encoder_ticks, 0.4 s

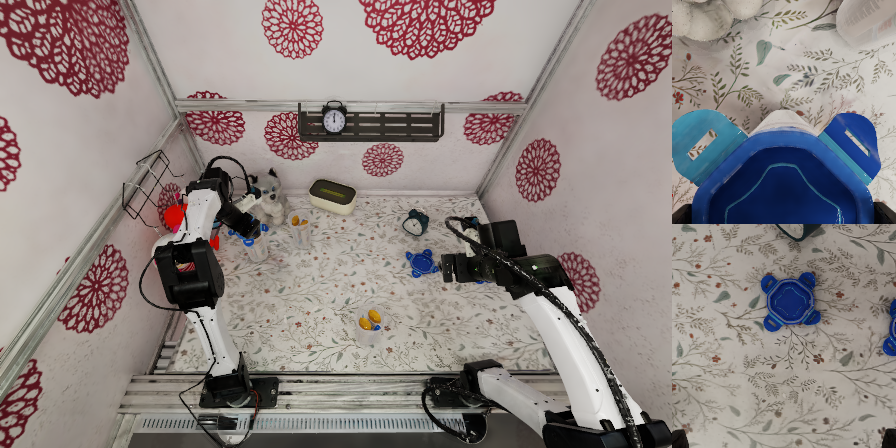R joints 8 60 69 -67 2 4, 247 -268 261, 57 5 -82, 9 -100 0, 92. L joints 9 117 108 -67 14 42, 447 342 165, 27 -19 -94, -56 -83 0, 85. Camera -130 53 879, 64 0 -77, 0 -100 0
2137,2727,2832,1281,2066,2091,92,2153,3376,3275,1282,2205,2526,85

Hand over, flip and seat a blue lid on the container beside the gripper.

2137,2727,2832,1282,2066,2091,93,2150,3371,3259,1298,2208,2516,74
